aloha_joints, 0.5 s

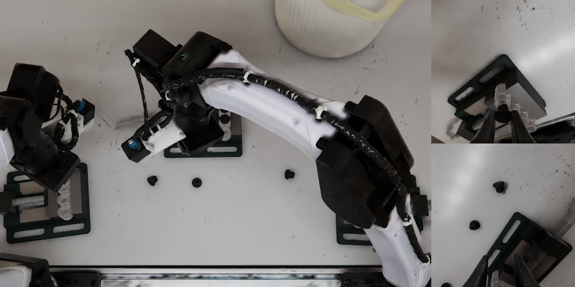R joints 52 127 109 -70 -10 -70, 247 58 82, -12 14 -98, 85 53 -3, 28. L joints -8 75 47 -62 -1 24, 194 277 80, 0 1 -100, -54 -84 -1, 17. Camera -34 3 878, 33 1 -94, 0 -100 -1
[-0.146, 1.313, 0.821, -1.084, -0.011, 0.420, 0.18, 0.904, 2.217, 1.899, -1.221, -0.181, -1.224, 0.30]

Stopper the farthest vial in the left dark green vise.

[-0.146, 1.313, 0.821, -1.084, -0.011, 0.420, 0.00, 0.928, 2.252, 1.955, -1.228, -0.229, -1.367, 0.30]
